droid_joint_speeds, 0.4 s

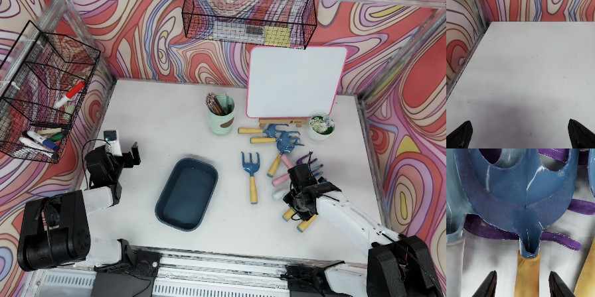R joints 20 86 41 -41 7 63, 228 -242 20, 11 -9 -99, -69 -72 -1, 49. L joints 18 92 23 43 9 8, 377 400 82, 89 14 -44, 13 -99 -5, 92. Camera 35 18 857, 42 2 -90, 9 -100 2

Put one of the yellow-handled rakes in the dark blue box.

[0.00, 0.00, 0.00, 0.00, 0.00, 0.00, 0.48, 0.01, 0.00, -0.01, 0.01, 0.00, 0.00, 0.00]
